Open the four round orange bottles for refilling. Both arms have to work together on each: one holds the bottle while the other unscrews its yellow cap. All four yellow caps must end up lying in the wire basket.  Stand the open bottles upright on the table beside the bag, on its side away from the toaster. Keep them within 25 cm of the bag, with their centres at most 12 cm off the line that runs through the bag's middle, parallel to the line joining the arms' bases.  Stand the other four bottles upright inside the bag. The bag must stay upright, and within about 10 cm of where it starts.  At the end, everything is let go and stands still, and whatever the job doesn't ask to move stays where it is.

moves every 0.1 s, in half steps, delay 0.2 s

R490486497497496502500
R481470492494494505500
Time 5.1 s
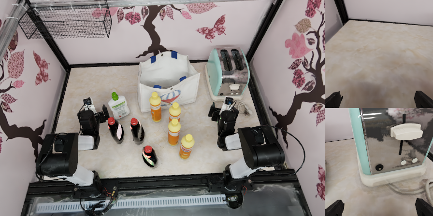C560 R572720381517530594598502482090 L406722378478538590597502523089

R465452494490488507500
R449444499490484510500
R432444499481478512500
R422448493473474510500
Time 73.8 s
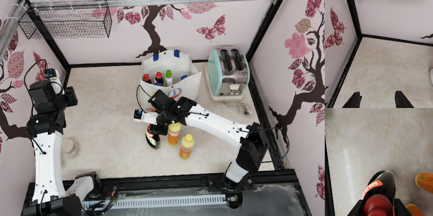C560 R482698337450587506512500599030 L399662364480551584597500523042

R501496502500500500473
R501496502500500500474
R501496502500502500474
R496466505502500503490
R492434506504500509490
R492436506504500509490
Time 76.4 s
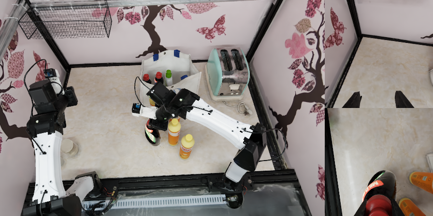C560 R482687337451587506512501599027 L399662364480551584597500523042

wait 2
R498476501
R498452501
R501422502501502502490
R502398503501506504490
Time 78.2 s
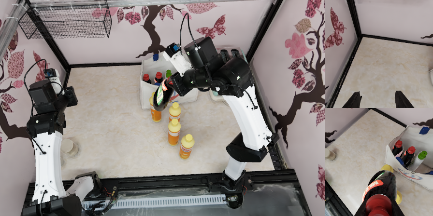C560 R506635358447569549575511566026 L399662364480551584597500523042

R539462674546530501490
R530472676546522495490
R525494666542516486490
R527502655538512481490
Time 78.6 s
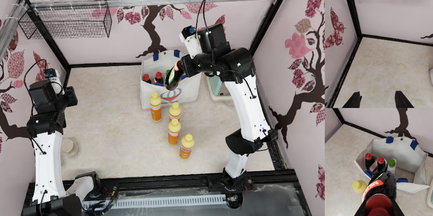C560 R515638381458565563585505552026 L399662364480551584597500523042

R522512632533508480490
R518526617524508479490
R512538596515508484490
R508550584509510486490
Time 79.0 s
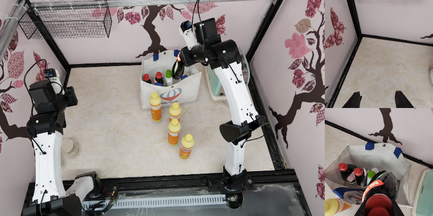C560 R518649400467568566587495549026 L399662364480551584597500523042

R507558572502512489490
R507564565498516491490
R507566560495520494490
R509562556495524496490
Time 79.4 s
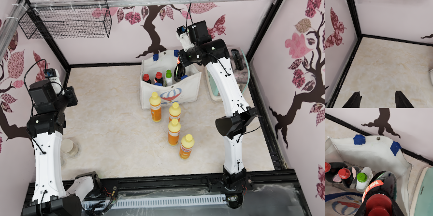C560 R517664408472575560587494548026 L399662364480551584597500523042

R510556550496526498490
R512554546496526498490
R510552540494526499490
R508554537494524499490
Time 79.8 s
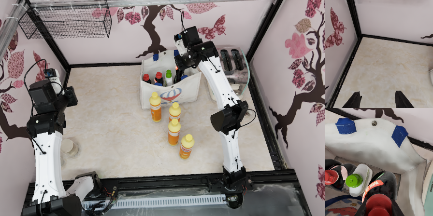C560 R516679413478582552591498542026 L399662364480551584597500523042

R507546532497520500490
R508536524500516500490
R510510520504512499490
R510494520509510498490
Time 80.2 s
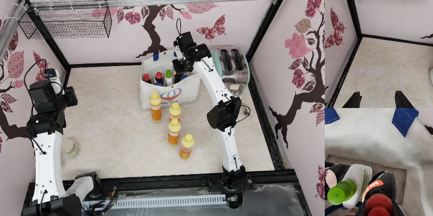C560 R515691415481587546594501535026 L399662364480551584597500523042

R512476519512508499490
R512474519513506498490
R512474519513506498490
R510474520513506498490
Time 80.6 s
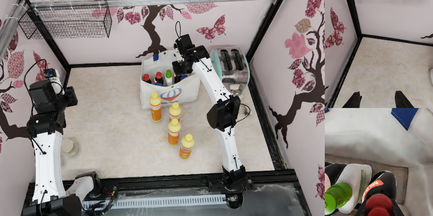C560 R516693415482588545594502534026 L399662364480551584597500523042

R508476517512506499490
R508478514509504498490
R507482510507504500490
R505490504
R504504499
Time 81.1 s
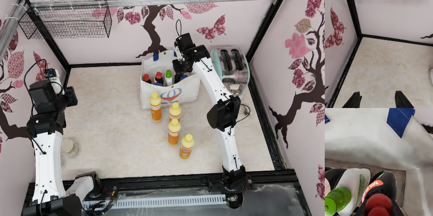C560 R516690417483585550595501532026 L399662364480551584597500523042

R504506495
R501506494
R501504494
R501502494
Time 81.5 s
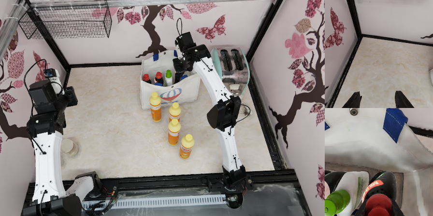C560 R517690418484585550595500531026 L399662364480551584597500523042

R499498496
R500492497
R499486498
R499486498
